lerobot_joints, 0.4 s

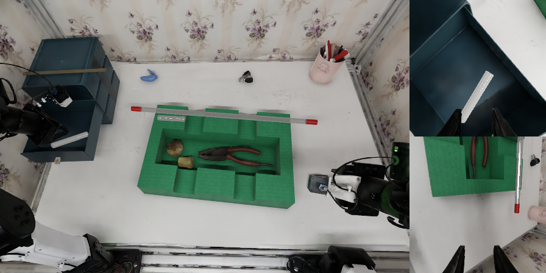R joints -4 46 57 -71 -12 -86, 183 -277 204, 51 20 -84, 86 -12 49, 32. L joints 30 98 87 -64 18 67, 341 442 166, 38 -14 -92, -60 -79 -12, 32. Camera 5 -5 748, 47 5 -88, 2 -100 -4
{"right_j1.pos": -4.4, "right_j2.pos": 46.4, "right_j3.pos": 57.3, "right_j4.pos": -71.3, "right_j5.pos": -12.4, "right_j6.pos": -86.2, "right_grip.pos": 36, "left_j1.pos": 29.8, "left_j2.pos": 97.9, "left_j3.pos": 86.9, "left_j4.pos": -64.2, "left_j5.pos": 18.2, "left_j6.pos": 66.7, "left_grip.pos": 36}

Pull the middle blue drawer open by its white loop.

{"right_j1.pos": -4.4, "right_j2.pos": 46.4, "right_j3.pos": 57.3, "right_j4.pos": -71.3, "right_j5.pos": -12.4, "right_j6.pos": -86.2, "right_grip.pos": 36, "left_j1.pos": 27.8, "left_j2.pos": 105.3, "left_j3.pos": 95.0, "left_j4.pos": -72.7, "left_j5.pos": 20.4, "left_j6.pos": 89.7, "left_grip.pos": 36}
